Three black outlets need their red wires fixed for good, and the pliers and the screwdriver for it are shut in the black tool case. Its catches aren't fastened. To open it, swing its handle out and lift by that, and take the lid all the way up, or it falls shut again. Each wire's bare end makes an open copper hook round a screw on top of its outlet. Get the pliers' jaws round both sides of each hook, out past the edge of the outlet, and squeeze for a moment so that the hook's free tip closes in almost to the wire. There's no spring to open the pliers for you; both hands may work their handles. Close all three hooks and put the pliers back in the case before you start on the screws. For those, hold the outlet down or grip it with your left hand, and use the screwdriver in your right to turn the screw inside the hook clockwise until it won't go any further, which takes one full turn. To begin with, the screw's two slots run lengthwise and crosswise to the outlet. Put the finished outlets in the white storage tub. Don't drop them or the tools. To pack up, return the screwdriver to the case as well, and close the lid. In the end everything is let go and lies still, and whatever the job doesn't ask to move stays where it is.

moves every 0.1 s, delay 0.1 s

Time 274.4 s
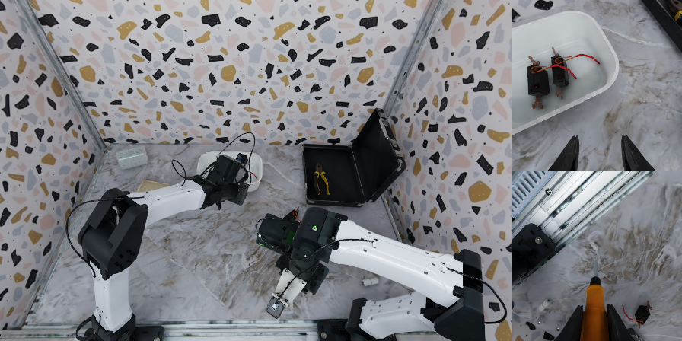C548 R528672313501600503418499557020 L494688394536572560588495453041

R498500499499492501490 L538480473516513491500
R498500499499495501490 L538480472516513491500
R498500499 L537480472516513490500
R498500499 L537481473516513490500
L538482474516513490500
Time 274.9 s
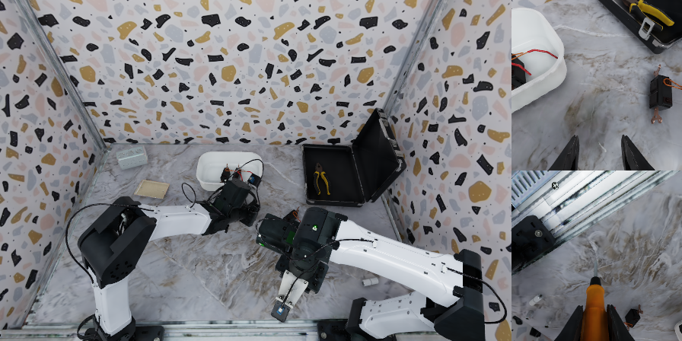C548 R528672312501600503414499551020 L506694381548564559580495440041

L536481478515512490500
L534486482514511491500
L530492485512509492500
L527499487510508494500
L521501489508506496500
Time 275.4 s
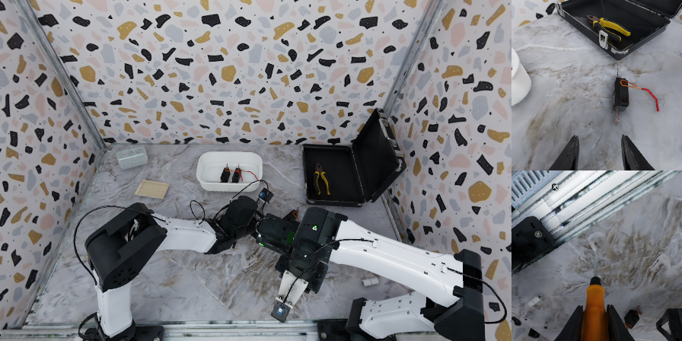C548 R527672312500600502414499550020 L516695373560553560572496431041

L517501495507505497500
L514499500506503497500
L513500502505503498500
L512500502505503498500
L513496502505503498500
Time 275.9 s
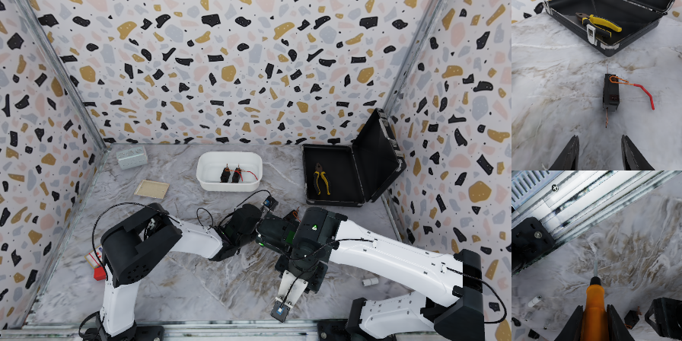C548 R527672312500600502414499551020 L519700372562552559570497429041

L515493503505503497500
L516491503505503497500
L516491503505503497500
L514490501505503497500
L512488500505503497500
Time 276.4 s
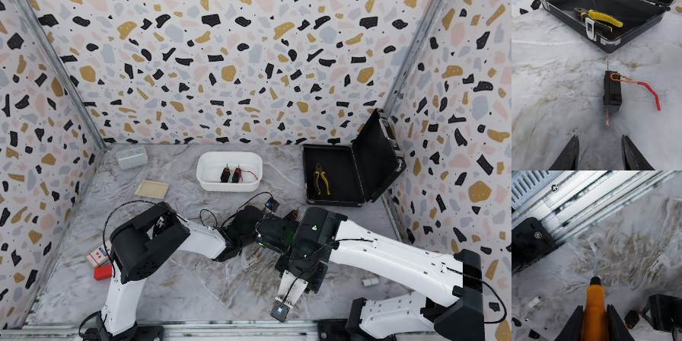C548 R527672312500600502414499551020 L520703373562552559570497429041

L512487499505503497500
L511487499505503498500
L511488499504503498500
L510488499504503498500
L509489500504502498500
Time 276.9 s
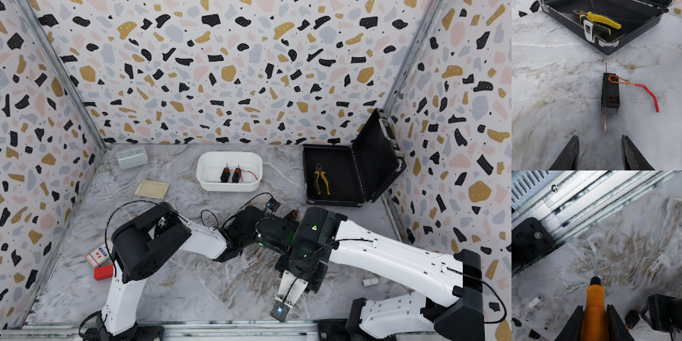C548 R527672312500600502414499551020 L522701373563550559569498428041

L506492500503502499500
L503495500
L501498501
hold
hold
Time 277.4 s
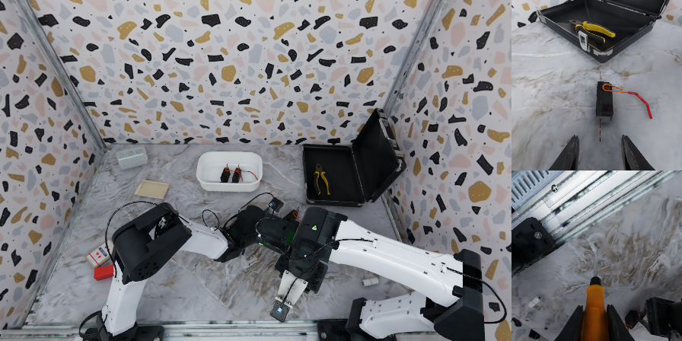C548 R527672312500600502414499551020 L524700373565548559568499427041

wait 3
L506504504500501500500
L513509508500503500500
L513510507499503500500
L511514506499503501500
L509513505499503501500
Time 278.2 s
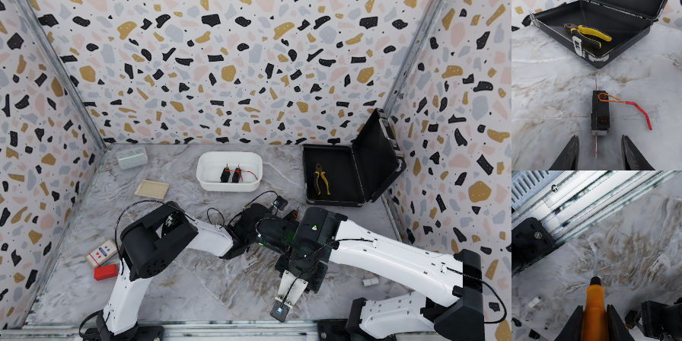C548 R527672312500600502414499551020 L528701375567547557566498425041

L510512506
L507510504
L504510503
L503510503
L504511504
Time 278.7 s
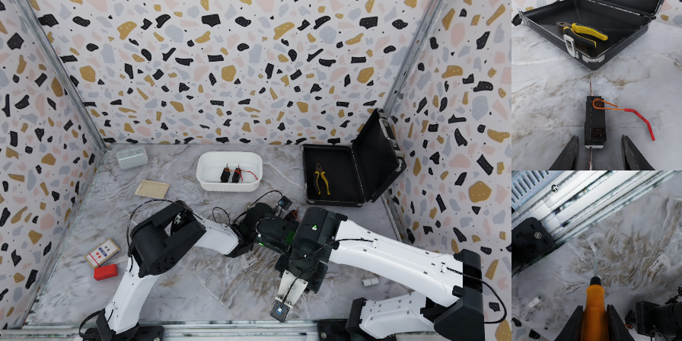C548 R527672312500600502414499551020 L532704377568547556564498423041

L504512504
L504511504
L504510504
L502507502
L500506501
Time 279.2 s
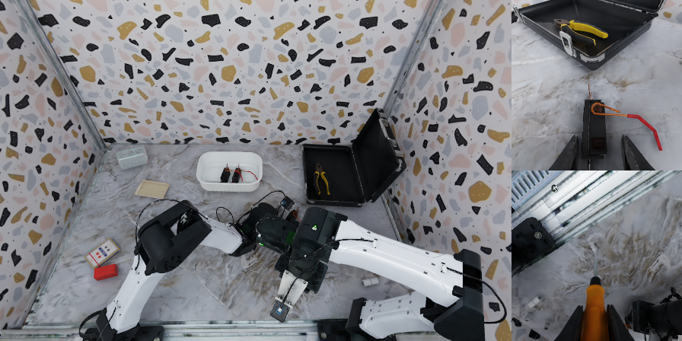C548 R527672312500600502414499551020 L534706378568547556564498423041

L499505500
L499505500
L499505500
L499505500
L499505500
L499503500
hold
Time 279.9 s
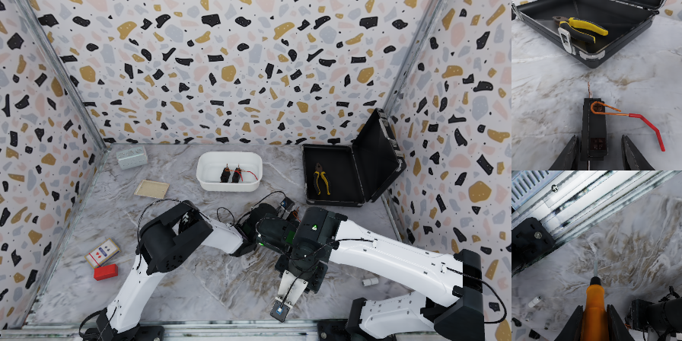C548 R527672312500600502414499551020 L534707378568548556564498423041

hold
hold
L500500500500501500460
L500500500500501500460
L500500500500500500478
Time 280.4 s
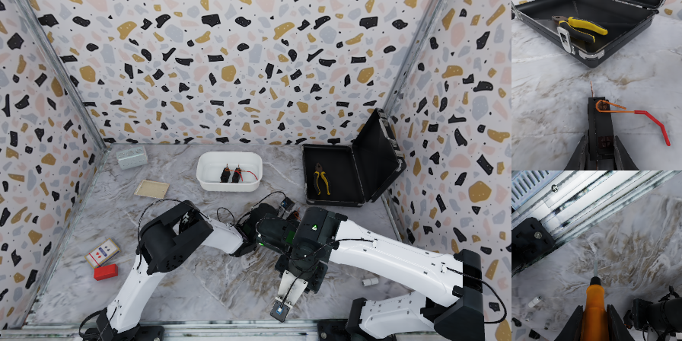C548 R527672312500600502414499551020 L534707378568548555563498423024

L499500501500500500478
L499500501500500500478
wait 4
L499494501
L499488501
L491483489500506500490
L483478477500513500490
L482477475500514500490
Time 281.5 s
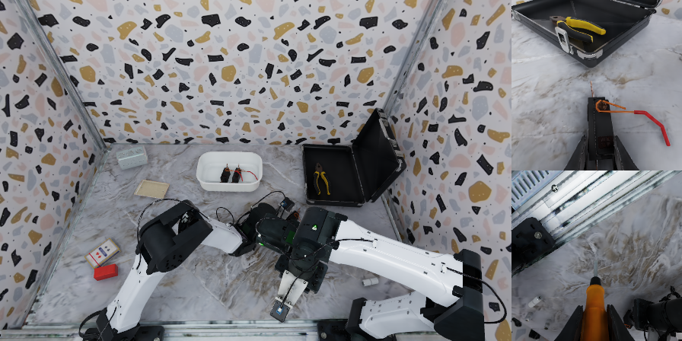C548 R527672312500600502414499551020 L531707376570549552560498420024

L481477470501518499490
L483478465502521498490
L486480469502518497490
L487478468503520496490
L486478466503522495490
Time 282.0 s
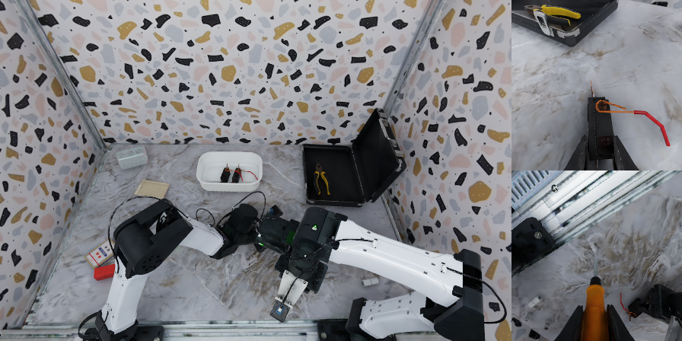C548 R527672312500600502414499551020 L523706366578552535543497410024

L488480471503518495490
L487479469503520495490
L486479465504523495490
L487480468503519495490
L484482465502521496490
